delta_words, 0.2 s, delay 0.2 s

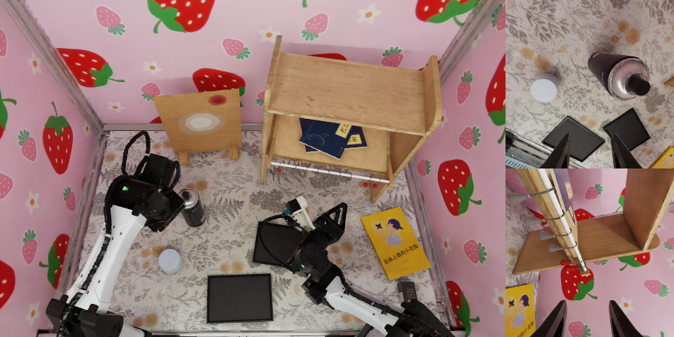R 223 821 317, 62 -1 78, 14 -98 -12, 44. L -216 847 316, 6 98 20, 67 -19 71, 40. Camera 1085, 0 88 47, 100 0 0

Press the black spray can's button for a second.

R right 12 down 2 near 2 tipnear 2 tipright 1 close 1 L right 0 tipaway 0 open 1
